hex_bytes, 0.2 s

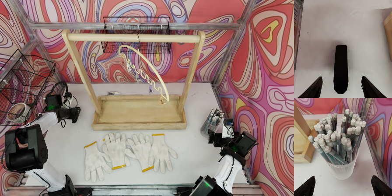R 365 751 402, 0 48 88, 100 1 0, 93. L -457 805 560, -6 78 62, 99 10 -2, 65. Camera 884, 0 77 64, 100 0 0

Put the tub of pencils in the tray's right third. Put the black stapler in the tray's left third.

83881F85E7B18197EC0008117E58558168368094CD
